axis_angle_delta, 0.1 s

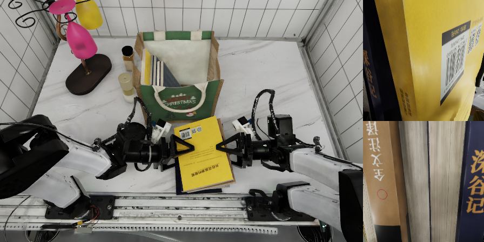R 149 -123 88, 3 98 -22, -4 -22 -98, 73. L 146 -12 72, 10 -94 -33, 5 -33 94, 92. Camera -118 0 752, 49 0 -87, 1 -100 0

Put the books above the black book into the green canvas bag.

right position: 0.3 0.0 0.4; rotation: 0.15 -0.99 -0.01 2.1; gripper: 4.8
left position: -0.1 0.2 0.0; rotation: 0.78 -0.08 -0.63 0.2
